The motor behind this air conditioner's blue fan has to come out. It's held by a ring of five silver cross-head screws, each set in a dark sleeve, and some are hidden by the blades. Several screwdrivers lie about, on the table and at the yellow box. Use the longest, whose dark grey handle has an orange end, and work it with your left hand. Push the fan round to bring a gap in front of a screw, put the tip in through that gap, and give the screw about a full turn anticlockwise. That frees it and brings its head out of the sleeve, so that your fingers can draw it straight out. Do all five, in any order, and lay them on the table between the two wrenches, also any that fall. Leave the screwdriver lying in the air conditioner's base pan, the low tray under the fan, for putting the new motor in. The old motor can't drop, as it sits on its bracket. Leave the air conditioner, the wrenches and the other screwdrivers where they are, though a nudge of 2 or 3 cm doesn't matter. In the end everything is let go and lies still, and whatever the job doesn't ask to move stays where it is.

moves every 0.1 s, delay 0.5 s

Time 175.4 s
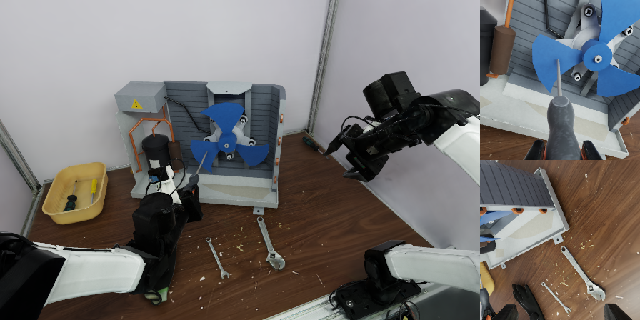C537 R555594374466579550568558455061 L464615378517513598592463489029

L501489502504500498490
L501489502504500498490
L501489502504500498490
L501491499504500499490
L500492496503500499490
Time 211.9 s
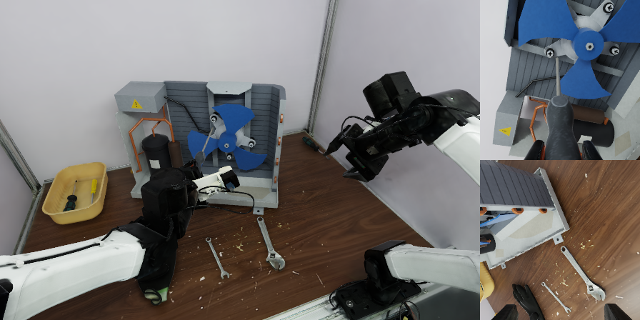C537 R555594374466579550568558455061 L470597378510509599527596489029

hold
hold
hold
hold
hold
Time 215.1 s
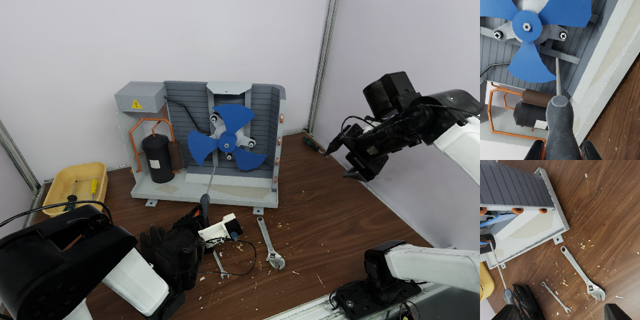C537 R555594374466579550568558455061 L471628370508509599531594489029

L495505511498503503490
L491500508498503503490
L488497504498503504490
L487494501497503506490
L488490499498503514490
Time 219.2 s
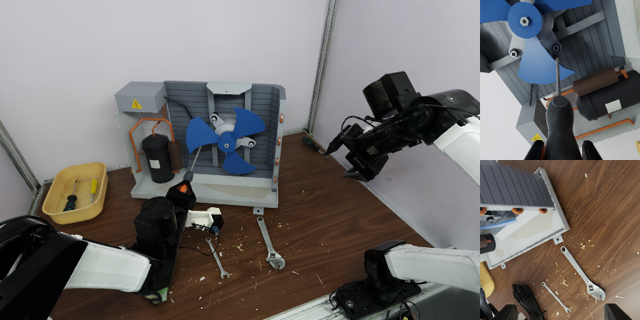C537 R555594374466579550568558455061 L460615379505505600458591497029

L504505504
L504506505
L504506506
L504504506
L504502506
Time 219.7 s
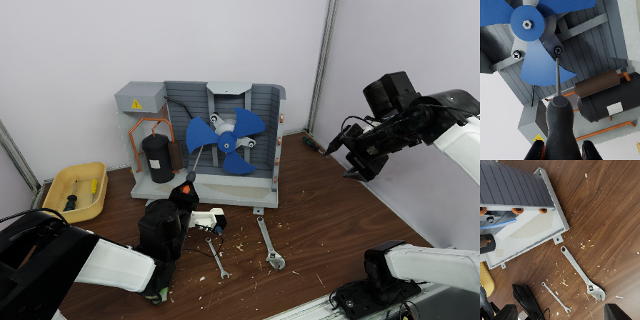C537 R555594374466579550568558455061 L462615380505503600459591499029

L505501507
L505501507
L505501507
L506500507
L506499507
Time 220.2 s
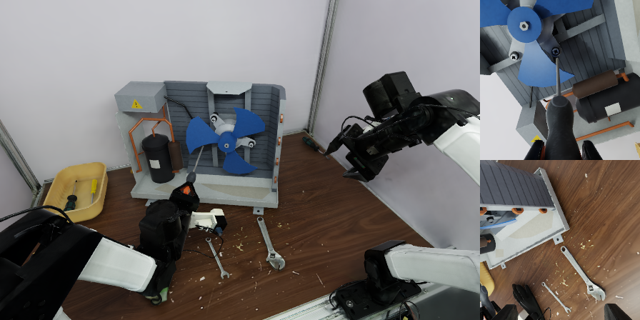C537 R555594374466579550568558455061 L462616380505504600458591498029

L505499506
L503498503
L502498501
L501500500
L500500501
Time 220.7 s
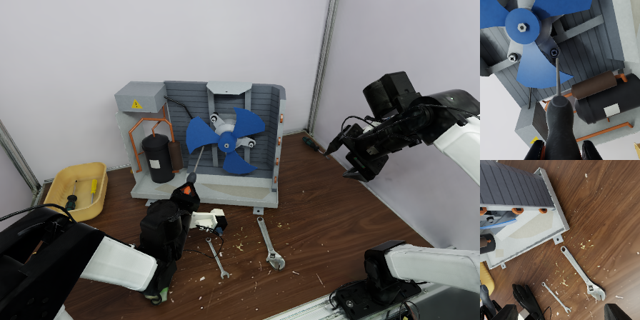C537 R555594374466579550568558455061 L462617381505505600458591498029

hold
hold
L501500501
L501501502
L501501502
L500501502
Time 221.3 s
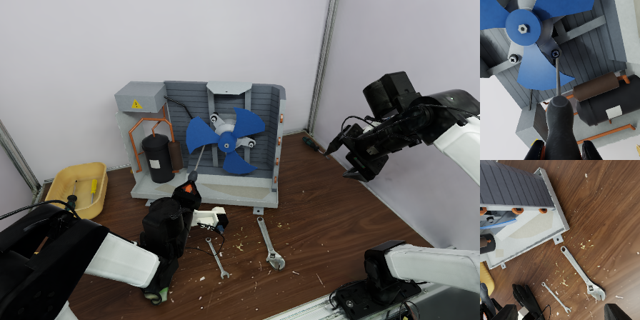C537 R555594374466579550568558455061 L462617382505504600458591498029

L500501502
L500500502
L501500502
L501500502
L502500502
L501500502
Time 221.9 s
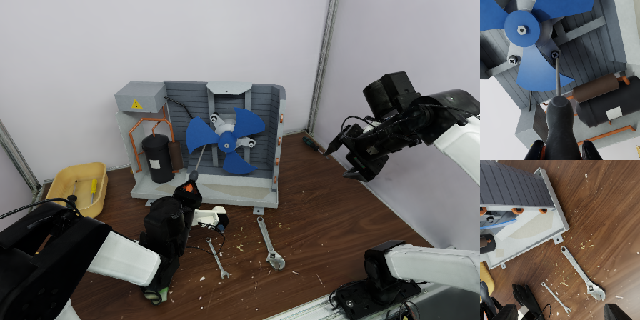C537 R555594374466579550568558455061 L463617382505504600458591498029

hold
hold
L501499501
hold
L500500501
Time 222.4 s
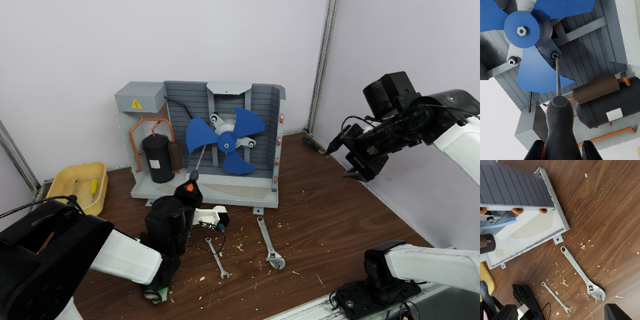C537 R555594374466579550568558455061 L463617383505504600458591498029

L500501501
hold
hold
hold
L499500501
L500500501
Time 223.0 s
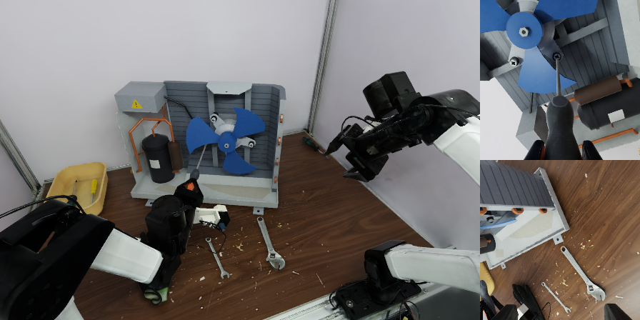C537 R555594374466579550568558455061 L464617384505504600458591499029

hold
L500500501
hold
hold
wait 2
L500500501
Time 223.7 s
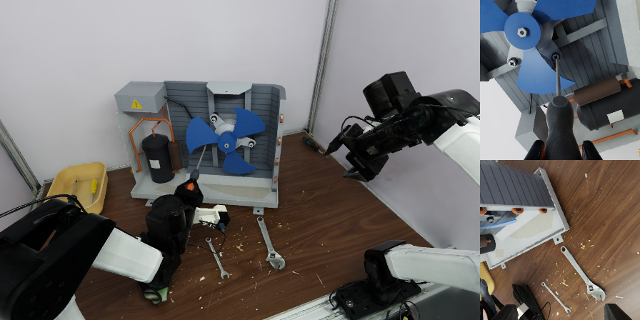C537 R555594374466579550568558455061 L463617384505504600458591498029

hold
hold
hold
hold
hold
hold
L500501501
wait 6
L500501501
hold
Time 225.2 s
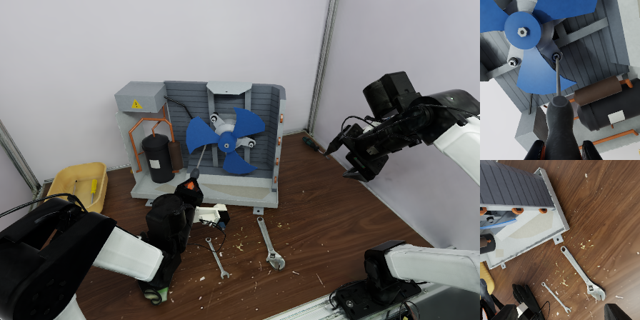C537 R555594374466579550568558455061 L463617385505504600458591499029

L500501501
L500501501
L500501502
L500501503
L500501502
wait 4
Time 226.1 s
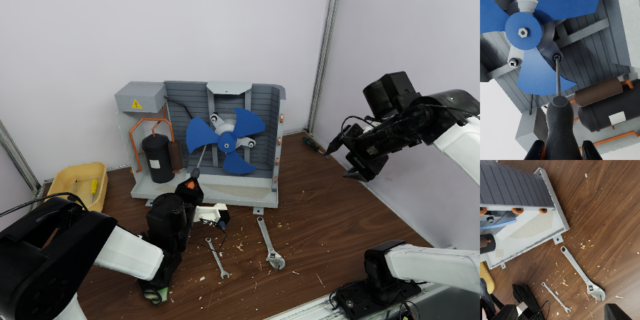C537 R555594374466579550568558455061 L464617385505504600458591499029

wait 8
L500501501498500477490
L500501502496500455490
L500501501494501436490
L500500501492501426490
L499500501492501420490
L499499501491502417490
L500499501491502416490
L500499501491502416490
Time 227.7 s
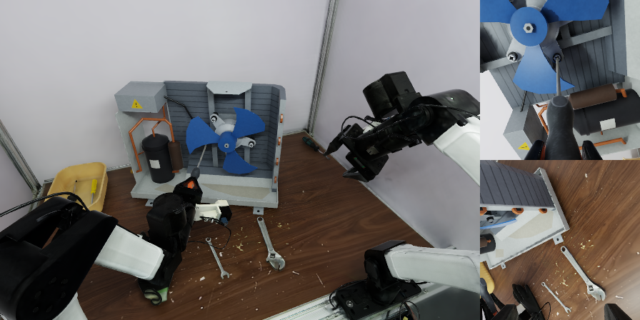C537 R555594374466579550568558455061 L464617385506504600479598497029

L500499501491501416490
L500498501491501416490
L500498501491501415490
L499499501492501415490
L499499501492501415490
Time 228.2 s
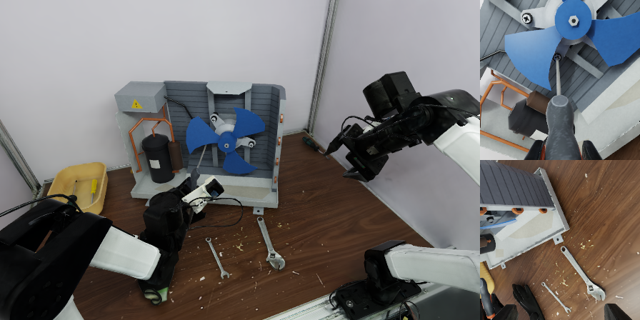C537 R555594374466579550568558455061 L464617385511506599565575488029

L499499501492501416490
L499499501492501416490
L499499501492501416490
L498499501492501416490
L498499501492501417490
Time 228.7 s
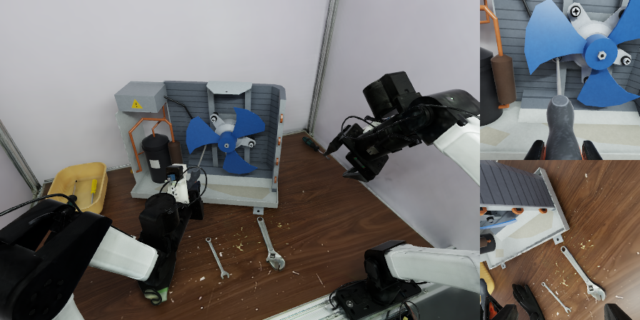C537 R555594374466579550568558455061 L464617385516504599598485485029

L498499501492501417490
L499499501492500417490
L499499500494500443490
L499499498497500470490
L498500494498500488490
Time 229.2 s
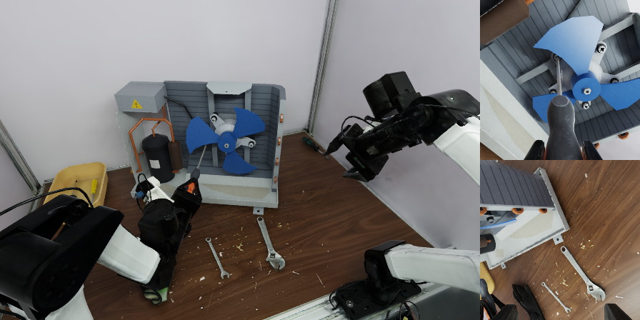C537 R555594374466579550568558455061 L464617384516497599540409491029

L498500489499500495490
L498500489499500497490
L498500485
L497500483
L497499484
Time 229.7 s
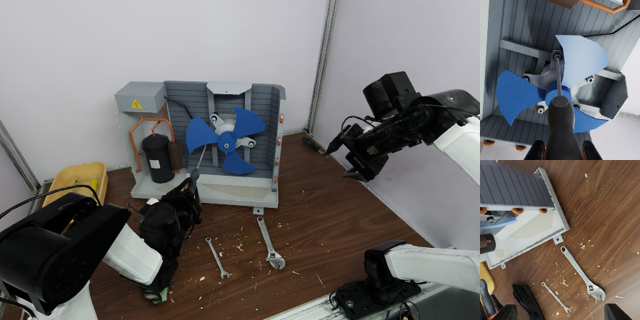C537 R555594374466579550568558455061 L464617384513495599470405499029

L497498486
L498498487
L499498488503500522490
L499498489505500545490
L500497491508500564490
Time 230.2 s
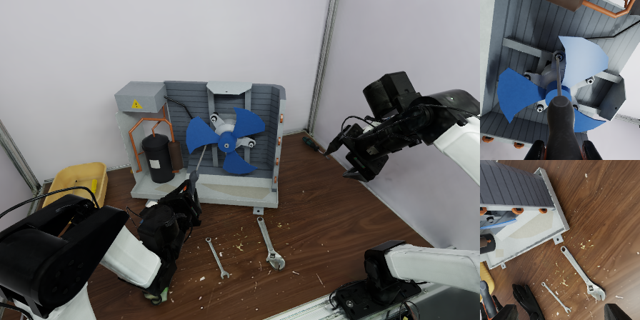C537 R555594374466579550568558455061 L463618383513495599467406500029

L500498491508500574490
L501501492508500579490
L500503493507500582490
L500503493507500583490
L500503494507500584490
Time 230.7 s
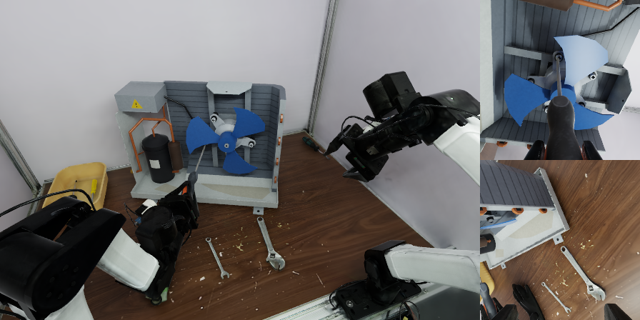C537 R555594374466579550568558455061 L463618381513496599480402498029

L500501495508500584490
L500501496508501585490
L500499497508501584490
L500496498509501584490
L500494498510500584490
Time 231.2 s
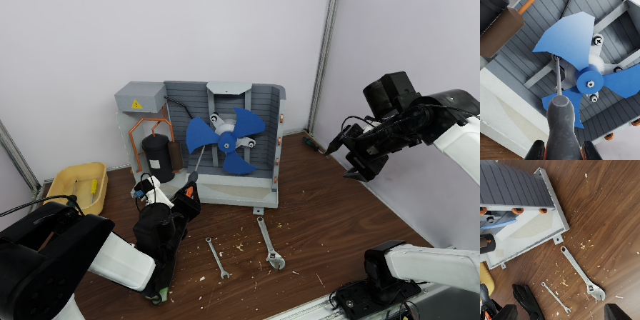C537 R555594374466579550568558455061 L463617381516499599571431488029

L499494498510500584490
L499494497510499583490
L499492497510499583490
L499491498508499560490
L498491498506499537490
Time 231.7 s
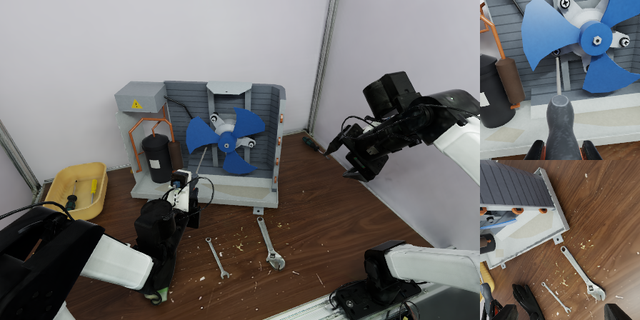C537 R555594374466579550568558455061 L463619381516506598598513483029

L498492498504499519490
L499493498502499509490
L500493498502499505490
L500493498502499502490
L500493497
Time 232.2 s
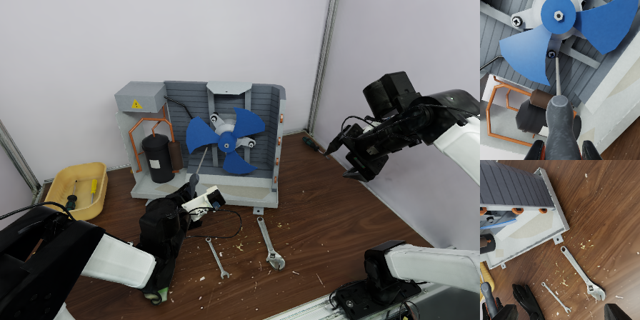C537 R555594374466579550568558455061 L463619381511508599540591488029

L500494498
L500495498
hold
hold
hold
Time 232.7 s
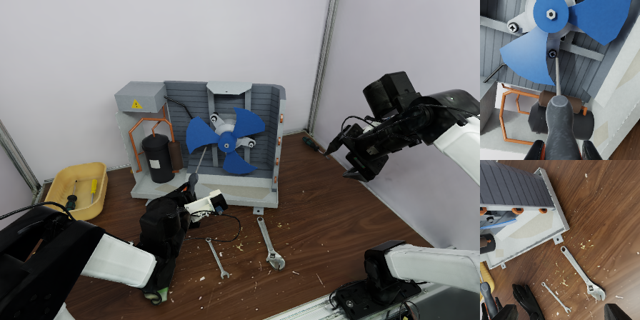C537 R555594374466579550568558455061 L462619381509508599528595490029

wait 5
L500501500
L500501501
hold
L500501502
L500501502
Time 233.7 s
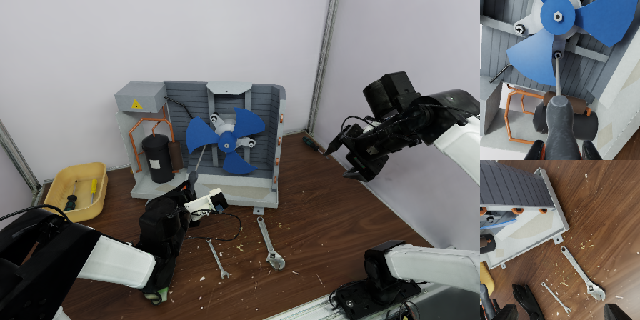C537 R555594374466579550568558455061 L463617381509506599529595491029

L501501503
L500501503
L500501504
L501501504
L501501505
L501501505
L501501506
L500501506
L501501506
L501501506
L501501506
L501501506
L501501504
L501500502
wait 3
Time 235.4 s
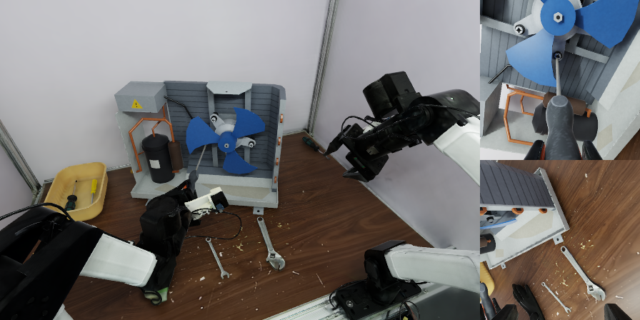C537 R555594374466579550568558455061 L463617382509506599529595491029

L500500501
hold
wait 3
L499499501
hold
hold
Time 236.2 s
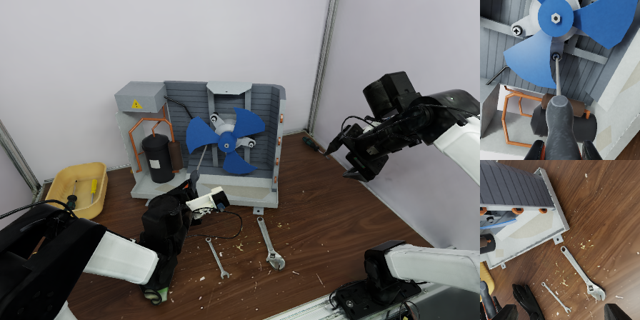C537 R555594374466579550568558455061 L463617383509507599529595491029

hold
hold
L500500501
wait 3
L500500500
hold
L500500501
hold
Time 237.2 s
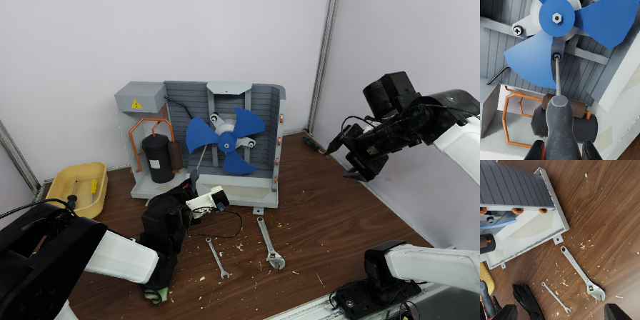C537 R555594374466579550568558455061 L463617383509506599529595491029

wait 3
L501501501
L501501502
L501501503
L501501504
L501501504
L501501503
L501501503
L500501503
L501501503
L501501503
L501501503
L501501503
L500501503
L501501503
L501501503
L501501503
L500501503
L501501504497500477490
L501501504495500454490
L501501504493500435490
L501501504492501425490
L500500504491501419490
L502499501491501417490
L501499501492501416490
L500499501492501415490
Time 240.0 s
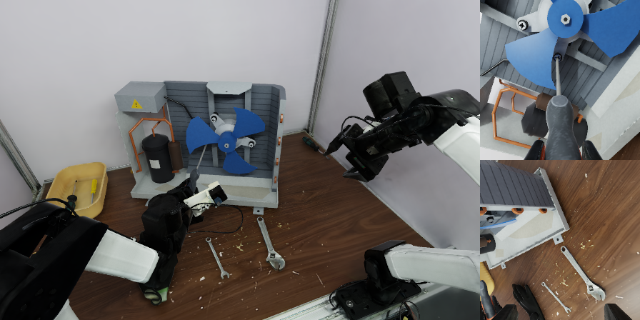C537 R555594374466579550568558455061 L463617383510506599543590490029

L500499501492501415490
L499499501492501415490
L499499501492501415490
L499499501492501415490
L498499501492501415490
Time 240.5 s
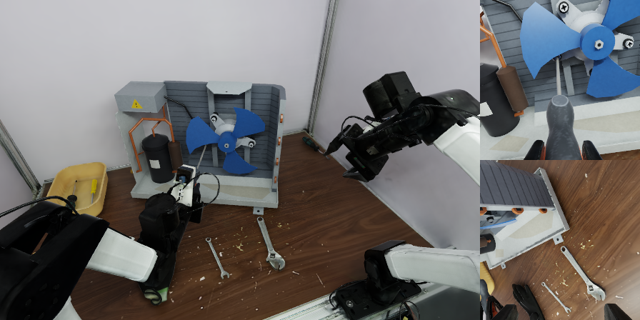C537 R555594374466579550568558455061 L464617384515505599598509485029

L498499501492501415490
L498499501492501415490
L499499501492501415490
L499499500494500443490
L499499498497500470490
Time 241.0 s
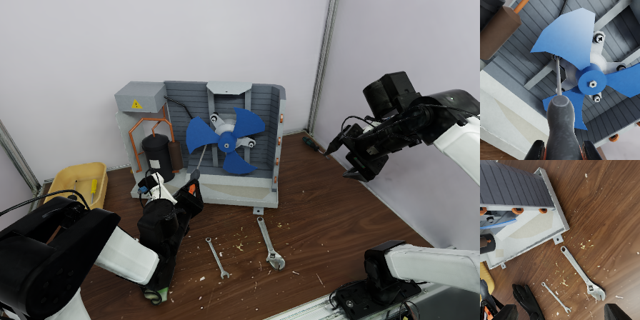C537 R555594374466579550568558455061 L464617384517499599559420489029

L498500494499500488490
L498501491499500495490
L498501490
L498501487
L497501485
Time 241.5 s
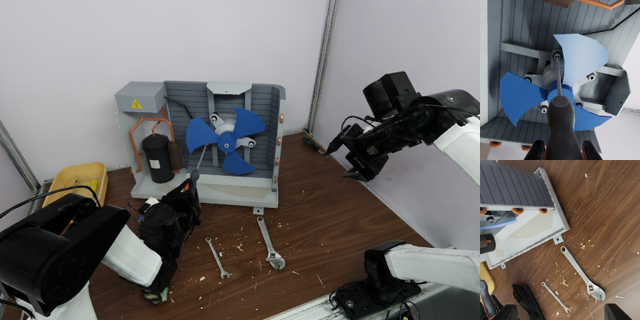C537 R555594374466579550568558455061 L464617383514494599476403498029

L497500485
L496499486
L497498486
L498498487
L499498488
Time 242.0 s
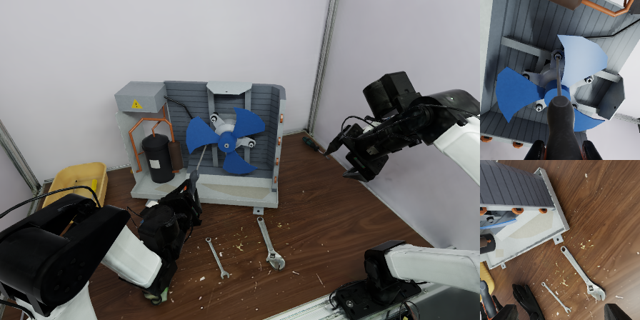C537 R555594374466579550568558455061 L463617383513494599466406499029

L499498490
L498499491
L498499491
L498499491
L499499493
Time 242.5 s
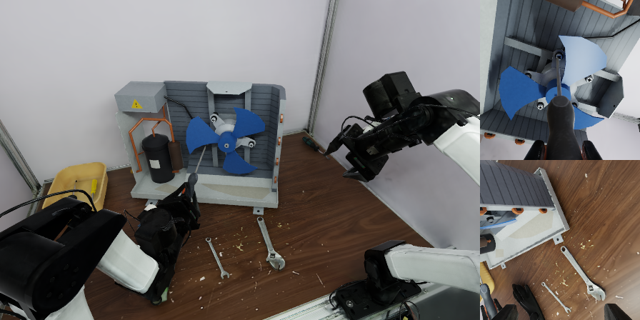C537 R555594374466579550568558455061 L463618380514495599466406500029

L499499497
hold
hold
hold
hold
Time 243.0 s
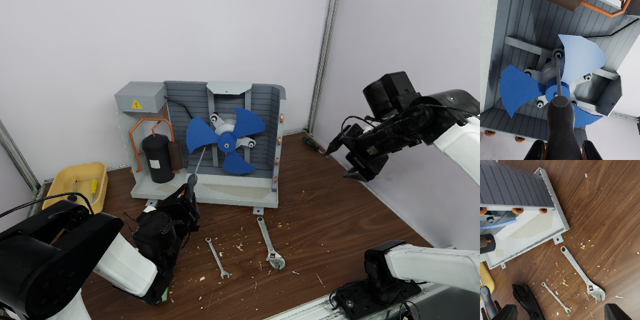C537 R555594374466579550568558455061 L463617379513495599466406500029

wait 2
L501502491501500508490
L502504483501500515490
L502505476502500521490
L502503475503500524490
L501501476504500527490
L502501477504500528490
L504498481505501529490
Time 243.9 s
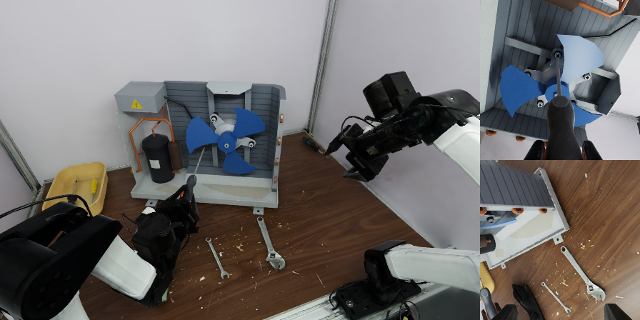C537 R555594374466579550568558455061 L462618377513495599469405500029

L507497484506501530490
L509494489507503530490
L511493492507504530490
L512491494508505530490
L516494495507506531490
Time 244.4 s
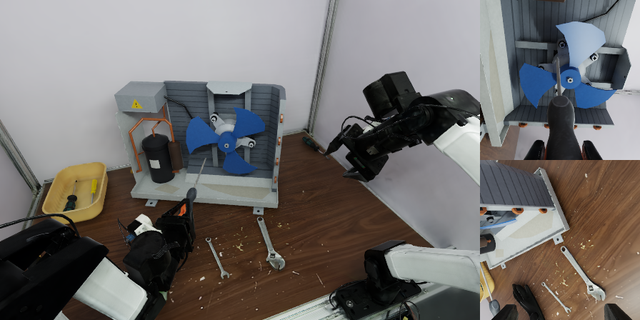C537 R555594374466579550568558455061 L464619366517496598496400497029

L519498495506508532490
L520499495505508532490
L521497495505509532490
L522496496506509532490
R486497494499499500500 L521498498505509530490
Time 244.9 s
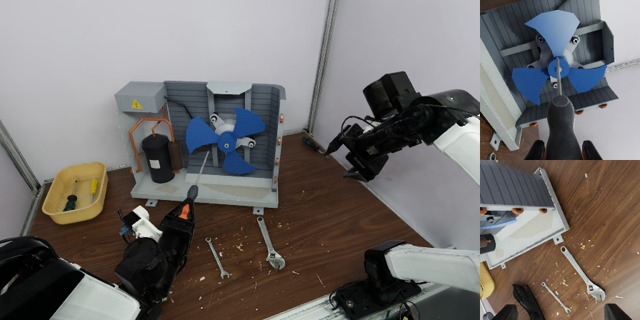C537 R555594374466579550568558455061 L465613362520490597524404485029

R473494488498498501500 L521499500504508527490
R463491485497498502500 L520498500503507524490
R478491493498504502500 L516499501502506518490
R481492494498507502500 L516497501503506517490
R478491492498507502500 L515497501503506518490
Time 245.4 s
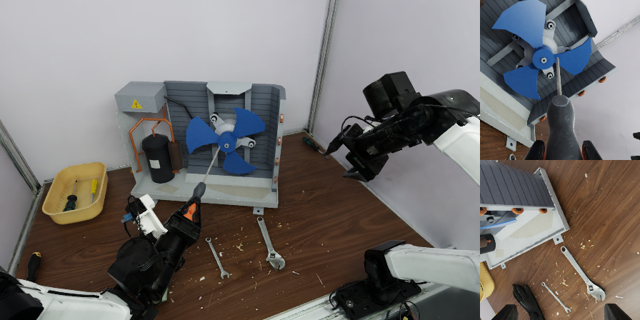C537 R555594374466579550568558455061 L470608358532487594554421471029

R468488487497504502500 L516494500504506519490
R478491494498506502500 L514493501504505515490
R479493495497507501500 L515492501504506516490
R476493492497506501500 L515494501503506517490
R468487487498503503500 L516492499504506519490
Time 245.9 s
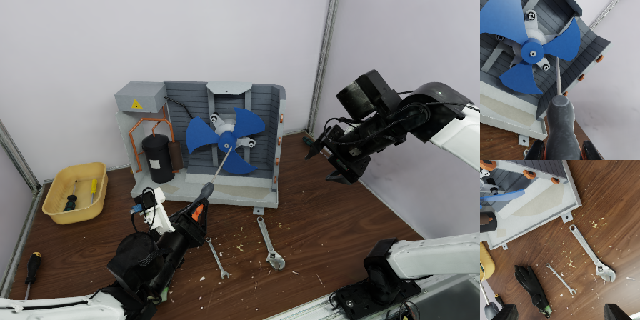C537 R543592369461580545571557459061 L474607356539490591567435464029

R478490492499503502500 L513492500503505515490
R478492493498504501500 L514494500503505515490
R474490491498504502500 L514495500503506517490
R465488487498502502500 L515493499504506519490
R476494491498502501500 L513492500504506515490
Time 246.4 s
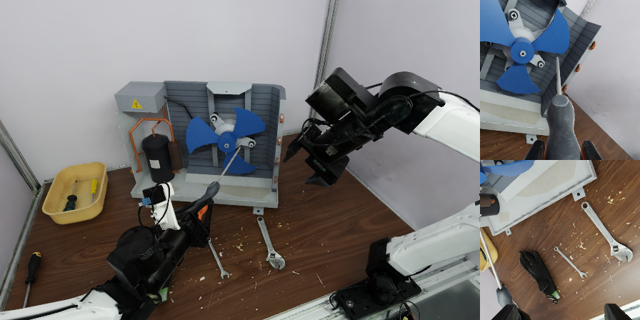C537 R527589363458582539571556458061 L477604355545493589576451457029

R479495493498503501500 L513491500504506514490
R481493494499503501500 L513493500503505515490
R478491492499501501500 L512492499504505515490
R480494493 L511490499504505513490
R487497496499502499500 L509491500503504510490
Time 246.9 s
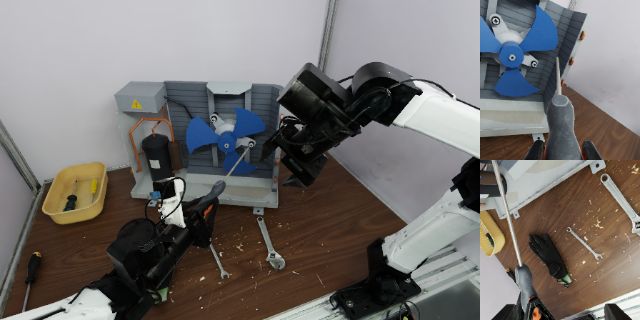C537 R514586357455582535571557458061 L480602354550496586581468451029

R491498496 L510492500503504510490
R494498497 L510492500503504510490
R494498497500501499500 L510490499503504510490
R494499498 L509489500503504509490
R494499499 L509488499503504509490
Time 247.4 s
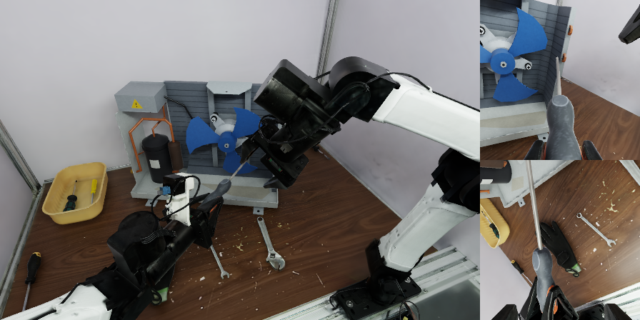C537 R504583354453582532570557457061 L483600353554499584583482446029

R494499497 L509490500503504509490
R494499498500501499500 L508491499503504508490
R498500499 L507492500502503506490
L506492500501503504490
L506491501501502502490
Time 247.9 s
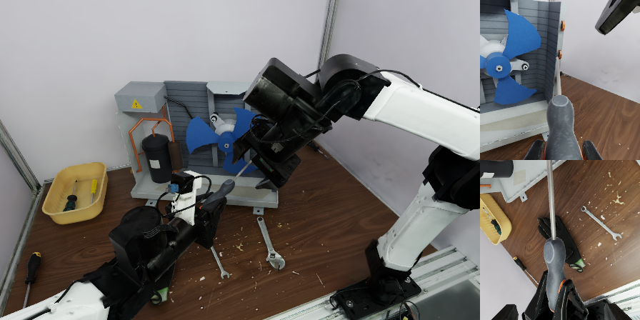C537 R501582353452582532569557456061 L485599352556503583582491444029

L505490501
L505489502
L504489502
R501501501 L503491502
L503497501
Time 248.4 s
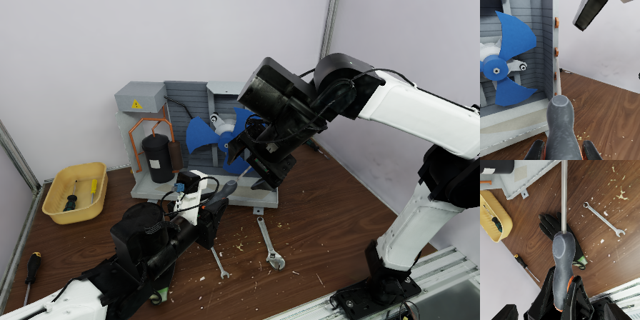C537 R498582352451582531569558456061 L486599352558506581582499442029

L502503500
L501504500
L501503501
hold
hold
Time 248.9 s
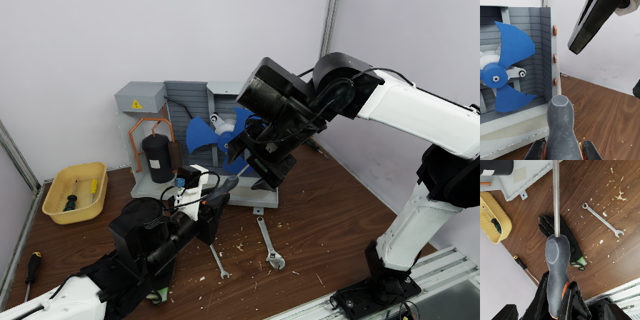C537 R498582352453582531569557455061 L487595352559504581581500441029

hold
L499498500
L499498500
L499498500
L500498500
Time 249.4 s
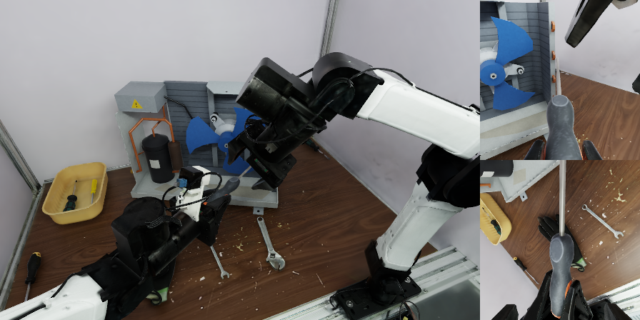C537 R499582352453582532569557455061 L487597352559506580581500441029

L500498500
L499498500
L499498500
R495510504 L500498500
R489520507 L500498500
R486528510
R485527510
R487518509
R487514507
R488514506
R490515506
R491514505
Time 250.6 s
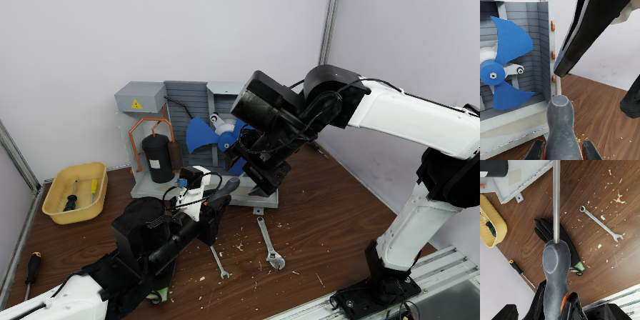C537 R497587352454583532570556455061 L487597352559506580581500441029

R492513505
R493513504
R494514505
R494514504
R495512504
